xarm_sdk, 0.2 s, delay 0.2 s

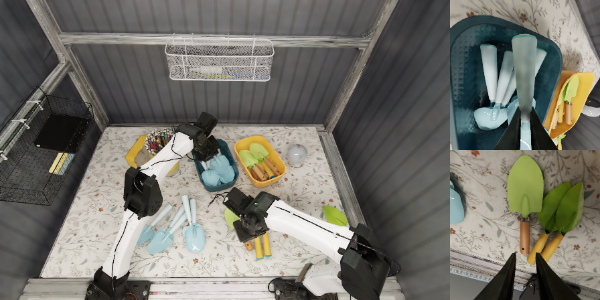R 166 -122 88, 10 5 -99, 38 -93 -1, 33. L 494 2 96, 30 -30 -91, 45 -80 41, 15. Camera -106 -40 893, 62 -1 -79, -1 -100 0
right.set_servo_cartesian([166.1, -121.9, 88.1, -179.7, -6.3, 22.1])
right.set_gripper_position(302)
left.set_servo_cartesian([493.7, 2.4, 95.6, 155.9, -6.0, 32.0])
left.set_gripper_position(142)

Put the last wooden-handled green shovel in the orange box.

right.set_servo_cartesian([170.5, -118.2, 91.0, -180.0, -7.1, 22.0])
right.set_gripper_position(300)
left.set_servo_cartesian([495.4, -11.9, 60.5, 156.2, -3.3, 30.4])
left.set_gripper_position(0)
